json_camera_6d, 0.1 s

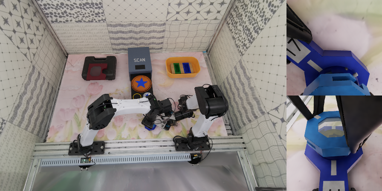R 115 166 972, -88 37 28, -21 -85 48, 30. L 45 161 934, 1 48 88, -53 75 -41, 62. Camera 941, 0 -49 -87
{"right": {"position": [0.115, 0.166, 0.972], "rotation": [-0.417, -0.363, -0.833, -0.208, -0.855, 0.476], "gripper": 0.030}, "left": {"position": [0.045, 0.161, 0.934], "rotation": [0.850, 0.460, -0.258, -0.527, 0.746, -0.407], "gripper": 0.062}}

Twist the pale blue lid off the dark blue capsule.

{"right": {"position": [0.115, 0.165, 0.972], "rotation": [-0.419, -0.362, -0.833, -0.208, -0.854, 0.477], "gripper": 0.020}, "left": {"position": [0.035, 0.155, 0.929], "rotation": [0.849, 0.460, -0.262, -0.529, 0.745, -0.406], "gripper": 0.052}}
